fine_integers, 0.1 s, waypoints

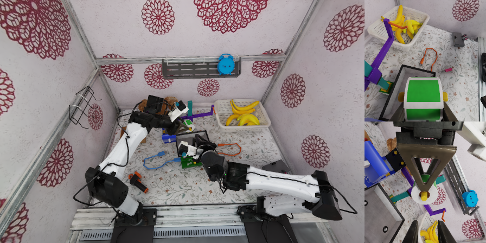R 248 3 319, 95 29 -15, 27 -44 86, 23. L 330 55 314, 23 -81 -55, -94 -34 11, 40. Camera -121 67 881, 64 -1 -77, -3 -100 -2
24850,260,31894,16213,12937,16584,2288,32966,5472,31447,19362,-12781,9494,3968

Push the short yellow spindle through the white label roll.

24947,219,31300,16220,12947,16275,2476,34695,8039,33268,23626,-10765,10491,0
